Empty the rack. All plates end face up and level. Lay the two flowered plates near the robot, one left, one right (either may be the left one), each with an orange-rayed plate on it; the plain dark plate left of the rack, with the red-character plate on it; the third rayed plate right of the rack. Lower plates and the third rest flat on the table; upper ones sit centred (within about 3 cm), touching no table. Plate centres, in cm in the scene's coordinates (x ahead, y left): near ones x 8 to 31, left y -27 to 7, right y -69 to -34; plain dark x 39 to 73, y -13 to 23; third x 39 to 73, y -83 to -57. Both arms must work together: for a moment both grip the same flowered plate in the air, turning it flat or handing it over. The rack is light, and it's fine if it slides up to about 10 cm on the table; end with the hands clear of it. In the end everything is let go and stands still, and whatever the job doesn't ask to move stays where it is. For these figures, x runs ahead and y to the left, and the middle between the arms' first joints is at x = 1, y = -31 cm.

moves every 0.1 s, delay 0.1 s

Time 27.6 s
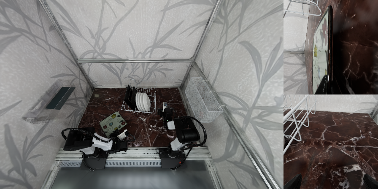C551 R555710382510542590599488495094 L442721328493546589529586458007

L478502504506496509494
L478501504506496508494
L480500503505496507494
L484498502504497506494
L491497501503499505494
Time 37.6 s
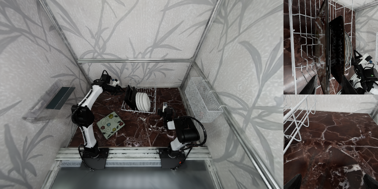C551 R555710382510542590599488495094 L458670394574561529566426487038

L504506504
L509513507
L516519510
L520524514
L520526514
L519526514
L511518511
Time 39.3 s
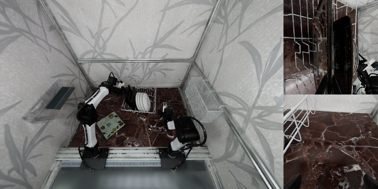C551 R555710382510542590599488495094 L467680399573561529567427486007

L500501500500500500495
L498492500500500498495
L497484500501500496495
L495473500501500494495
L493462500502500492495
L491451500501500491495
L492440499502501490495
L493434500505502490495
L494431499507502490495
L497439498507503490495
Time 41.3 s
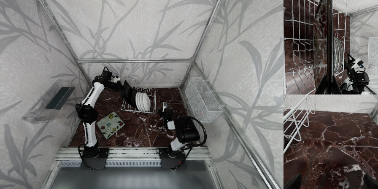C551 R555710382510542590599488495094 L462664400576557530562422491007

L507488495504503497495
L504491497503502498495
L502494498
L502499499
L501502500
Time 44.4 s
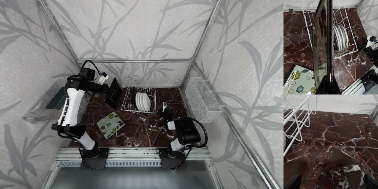C551 R555707382509541591599486496094 L443638368557570543581460457007

R499455489504485490490 L484524495507508532495
R496459486502482488490 L484521498508507531495
R494473487500483490495 L482518504506504526495
R492476484499481488492 L483516504507505526495
R490475482499479487492 L484513505509506527495
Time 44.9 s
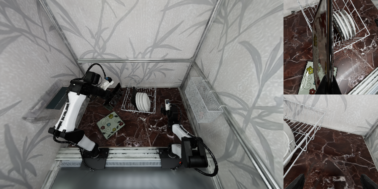C551 R556688378500531595596475508084 L444641361547578541579483440007

R490479485499483490495 L484513507507504524495
R486473485501481489493 L486509507509505524495
R484475482500479487493 L486507508511506526495
R483470478501477485491 L488504507514508528495
R481464477502476484494 L491501507516510527495
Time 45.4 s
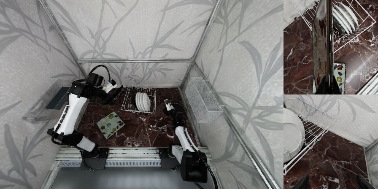C551 R554677373486530594588460526070 L446642357541581541569503427007

R477466476502475483490 L492497510519511526495
R475471474501475483493 L493495514521511524495
R475475473500475483490 L498491518523511522495
R475476472500475483493 L502488521525511520495
R475476472501475484490 L507486523526511517495
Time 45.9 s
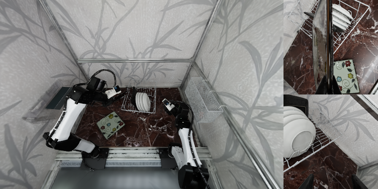C551 R547661365467528590568440543055 L450640351539581544545525414007

R474476470501475484493 L509486524526512515495
R474477469501475484491 L513486525526512512495
R474477469501475484494 L517485525527512510495
R474479469501475484500 L522486525526513508495
R474483470501475485500 L526486524526514505495
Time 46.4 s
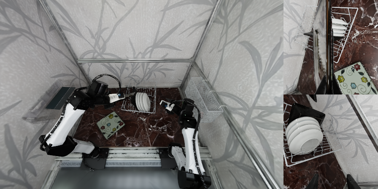C551 R539647356451530582539424552042 L458637348547575547517544412007

R473485469501475485500 L529487524526515503495
R473487469500475486500 L533488522525516500495
R473487470500475486500 L536489520524517498495
R474488471500476487500 L536488519523516497495
R480496476499481491500 L528486522521510496495
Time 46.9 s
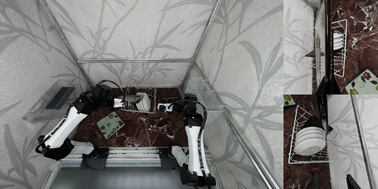C551 R531636347437536569508414551042 L470640345560569541491556418007

R482501479498483492500 L525486522520508496495
R484504482497485493500 L522486523519506495495
R483500483498485494500 L520487522518505495495
R485499484498487495500 L519487522517504495495
R490502487497491497500 L515485523516501495495
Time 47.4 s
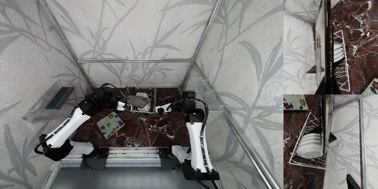C551 R525634343430542558488413548042 L478642343569565533477563425007

R490505490496493498500 L513485523515500495495
R491505491496494499500 L512485523515499495495
R489504492497493499500 L513486523514499495495
R490504494497494498500 L513487522514499495495
R490504495497494498500 L514488522513499495495
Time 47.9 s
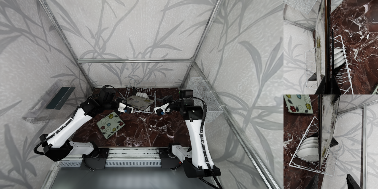C551 R522635342427544552481414547042 L481644342573562529472565430007

R493503495497496498500 L512487522513498495495
R497504495497498499500 L510485523512497496495
R499504495496499499500 L508483524512496496495
R499504494496499499500 L507483525512494496495
R499504494496499499500 L507483526512494496495
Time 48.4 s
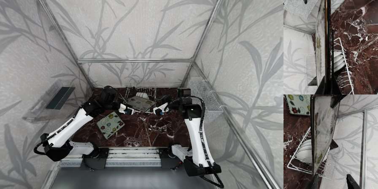C551 R520635342426545550478413545042 L483645340574561526469566432007

R499505494496499500500 L506483526512493496495
R499504495496499500500 L506484526511493496495
R499503497 L505487524510494497495
R499502498 L504490520508495497495
L503492515506496498495
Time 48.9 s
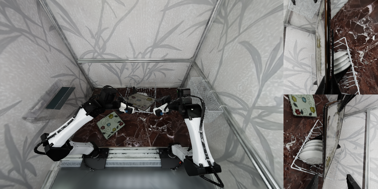C551 R520636340426547548477415548042 L484643344575558531472571435007

L502492510504497498495
L502491507504498498495
L503491505503499497495
L503490503503500497495
L503489503503500496495
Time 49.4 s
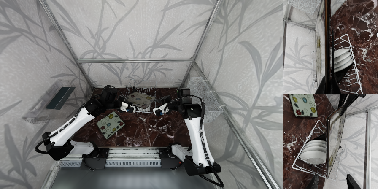C551 R520636340426548548477416548042 L484643346573559535473572436007

L503489502503500496495
L504489502503501496495
L504489502503501496495
L504489502503500496495
L504490502503501496495
L504491502503501497495
L503492502502500497495
L504492502502501497495
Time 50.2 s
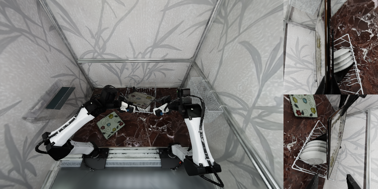C551 R520636340426547547477416548042 L484643346573558535473572436007

L503493502502500497495
L503494502502500497495
L503494502502500497495
L503494502502500497495
L503494502502500498495
L503494502502500498495
L503494503503500498495
L502494503503500498495
L502494503503500498495
L502494503502500498495
L503494503502500498495
R495504504 L503494503502500498495
R490508507498500500500 L503494503503500498495
R483515512496501501500 L502494503503500498495
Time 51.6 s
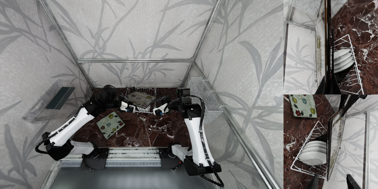C551 R518635340425546546477415547042 L484642346574558535474572436007

R483521517494503500500 L502494503502500498495
R489520518494505500500 L502495503502500498495
R491517519496506499500 L503494503502500498495
R493514517497506499500 L503494502502500498495
R491514515498505499500 L503494503502500498495
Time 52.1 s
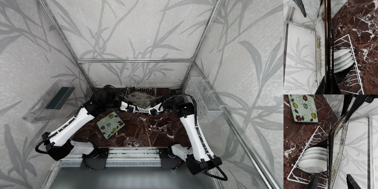C551 R511640342422547542476416549042 L484642346574558535474572436007

R494514515498506499500 L502495503502500498495
R496514514498506499500 L502496503
R497512513498506499500 L503496502
R497511513498505499500 L503497502
R497511512498505498500 L503496503
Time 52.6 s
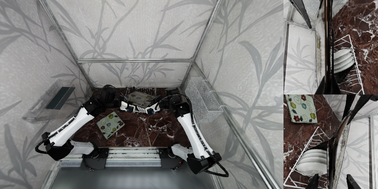C551 R507642345422547542477416550042 L484642346574557535474573436007

R497512512498505498500 L502496503
R499512510498505498500 L502496503
R502511509498505499500 L503496502502500498495
R503509508498505499500 L503496502502500498495
R503508507498505499500 L502496502502500498495
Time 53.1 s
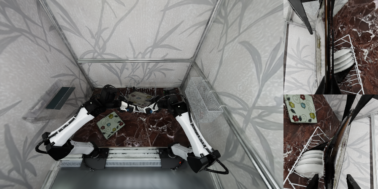C551 R505644346423547542477416550042 L484642346574558535474572436007

R504507506498504499500 L502496503502500498495
R504508506498504498500 L502496502502500498495
R503507505498504498500 L503496502502500498495
R502505504499503499460 L502496502502500498495
R502503502499502499460 L502496503502500498495
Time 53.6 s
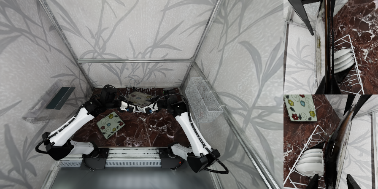C551 R505645348424548544477417551032 L484642346574558535474572436007

R501501501500500500479 L502496503502500498495
R500500500500500500493 L503496502502500498495
R500500500500500500493 L503496502502501498495
R500500500500500500493 L502496502502500498495
L502495502502500498495
L503495502502501498495
L502495502502500498495
L503496502502500498495
L503495502502501498495
L502495502502500498495
L502495502502500498495
L503495502502501498495
L502495502502500498495
L503495502502500498495
L503495502502501498495
L502495502502500498495
L502496502502500498495
R500499500501500501493 L502498502501500500514
R500497500 L502500502500500503509
R499495500503499503493 L501500502500500503515
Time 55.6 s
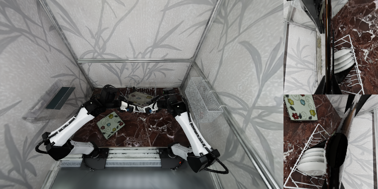C551 R506647348425550544478419554008 L484641347575557535474573437013

R497488499507497505493 L499504503498499504506
R496484498509496505493 L498506503498498504514
R494479497511495505493 L498508503497497505509
R493474497513494505493 L497508504497497505505
R493469497514493506493 L496513503495497506500
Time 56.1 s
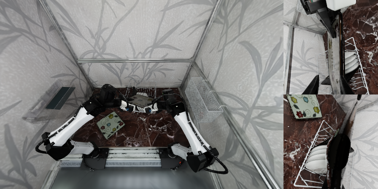C551 R508654349429555544480424562008 L486636347578551536476577441032

R491462499516493507493 L494529500491497510500
R490460501517494508493 L493537499489497512500
R491461501515494508493 L486530494490497511500
R491464502514495508493 L480519488491498509500
R492471504511496507493 L474508483493499507500
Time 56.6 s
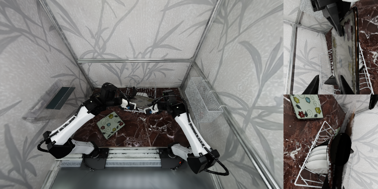C551 R508651347427552544478421558008 L486636349576553538476577441032

R494481506508498505493 L470499479494500506500
R497491506504500502493 L467493478495500505500
R499494506503501501493 L468494477495500505500
R504499504502506499493 L477500480494501504500
R508503501502511497493 L484506483494502504500
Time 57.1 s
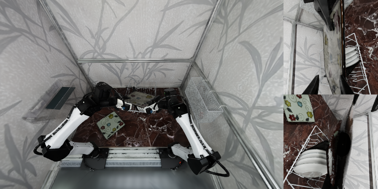C551 R505644348422544545480415549008 L479632346575554539476576440032

R515507499502518495493 L489510486493502504500
R523511499503525493493 L491510488494502504500
R528518501502529493493 L490512495490498502500
R533523505501533492493 L489513501486494500500
R537528509500537491493 L489514508481489498500
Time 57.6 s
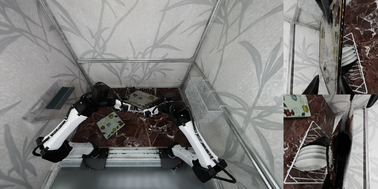C551 R508643343430542558485413546008 L477633345574556538476575438032

R541530512501539490493 L492516513476486496500
R545531512501540489493 L493519516473485494500
R549531512502542489493 L493521517471484494500
R552531510502543489493 L493520515471483493500
R555534508502544489493 L493518513472483492500
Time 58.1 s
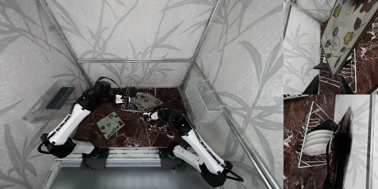C551 R515651341452546574492413549008 L475636353571559539493561421032

R559537506503545488493 L493519513472483492500
R562538505503546486493 L492519513471483492500
R566539503505546485493 L493519514471483492500
R569538501506546484493 L494520513471483492500
R562528502507539485493 L495517505477488494500
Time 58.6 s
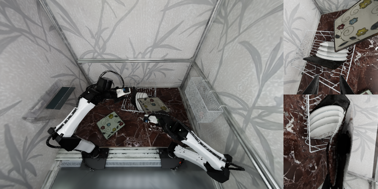C551 R524663340480550584504415552008 L473640362569561538518537409032

R564527500508538483493 L495516504478488494500
R565527498510538481493 L494516505478487494500
R561524498510535480493 L494514504480489495500
R564528495509535476493 L494517506479489495500
R566529495510535474493 L494518505478488495500
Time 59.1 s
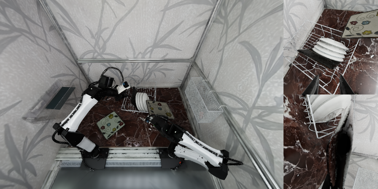C551 R533674339502553585518416551008 L472644368568563538535518408032

R566526495511533472493 L495516505480489495500
R566528493512531470493 L495517505479489495500
R564526493514529468493 L495517505479488494500
R561523493515526467493 L495516505479489494500
R555523494515521466493 L494518505478488494500
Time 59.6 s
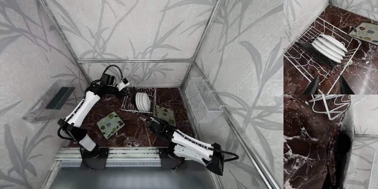C551 R542692337525556579531418549008 L471647373568564537548500412032

R548522494515515465493 L495517505478488494500
R543519495514511465493 L495517504479488495500
R535514498517506467493 L495519506477487494500
R529510500519501468493 L495520507475486493500
R531498501519498468493 L495518504478488494500
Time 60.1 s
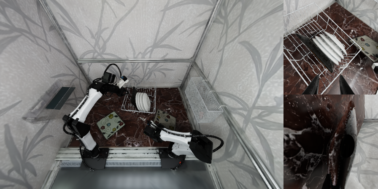C551 R544711335541556572534417545008 L470650379567565536560480423032

R534495501517498470493 L495520504477487494500
R535495500514498473493 L495520504476486493500
R537501499510498472493 L496521509474484492500
R538505496507498472493 L496525511472483491500
R539508494504498473493 L498528511471482491500
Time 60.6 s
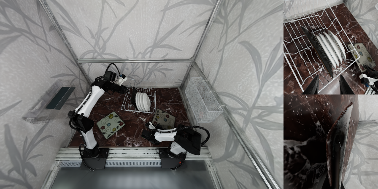C551 R542717337542546578532412535008 L470654386567565535570461440032

R539511492502499474493 L499529510470482491500
R540512490500499474493 L501528508472483492500
R540511489499500475493 L503527506475486493500
R541510487498500476493 L503526503478488494500
R541508486497501477493 L501520499482491496500
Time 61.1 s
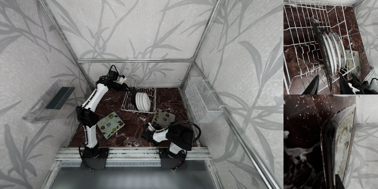C551 R541721339541541582528409531008 L471663394567567533574442467032

R541506485496501478493 L502517497485494497500
R541504484495502478493 L502514497488496497500
R541503483495502478493 L503515497489497498500
R541503483494502478493 L503516497490497499500
R541503483494502478493 L504516498491498499500
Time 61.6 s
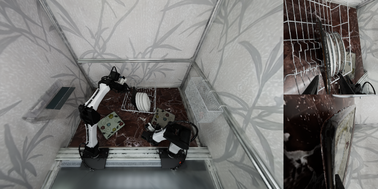C551 R541722340541539583527408529008 L473666395567567531574436478032

R540502483494502479493 L505515498491498499500
R536501484494502480493 L505514497492499499500
R529498487494501483493 L504512496493499499500
R521496491495501486493 L502510494493500499500
R516494494496500488493 L502509493494500500500
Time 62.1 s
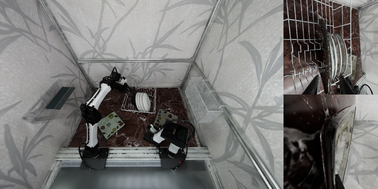C551 R548725337545536581520407530008 L473669397567567531574435483032

R513494495497500489493 L501510492494501500500
R511494496497499490493 L501510492494501500500
R509494497498499491493 L501510492493501500500
R507493498499499492493 L501510492494501500500
R505493500500499493493 L500510493494501501500
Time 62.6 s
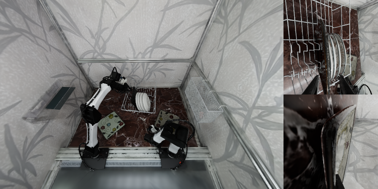C551 R550725335548537579517407533008 L474669397568567531573434483032

R503493501501498494493 L500508494495500501500
R501493503502498495493 L499507495496500501500
R500493503502498496493 L500503497
R500493503502498496493 L500501498
R500493503502498496493
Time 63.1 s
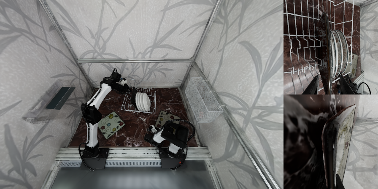C551 R552725335549538578515408535008 L473671396567569527574434486032

R500494503502498496493
R500494503503499497493
R500495503503499497493
R500495502503499497493
R500495502503499497493
R500495502503499498493
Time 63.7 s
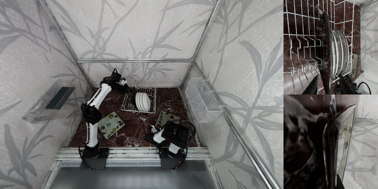C551 R552725335549538579513408536008 L473671395567569527574434486032

R499496502503499498493
R499496502503499499493
R499497502
R499497502
R499497502
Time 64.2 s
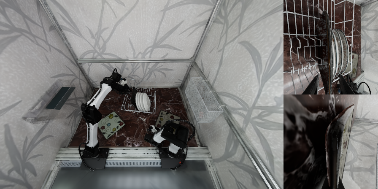C551 R552724335549536579512407536008 L474671395567569527574434486032

R499497502
R499498502
R499498502
R499498501
R499498501
R499499501
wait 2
